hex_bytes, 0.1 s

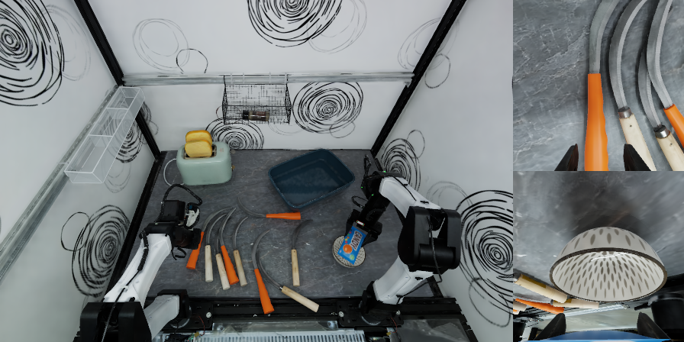R 346 773 340, -28 89 -36, 82 3 -57, 57. L -229 796 349, 11 93 34, 98 -6 -16, 35. Camera 883, 0 76 65, 100 0 0

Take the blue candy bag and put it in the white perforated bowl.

8007FE8058007F47FECFD7F47FF8238008008009D7
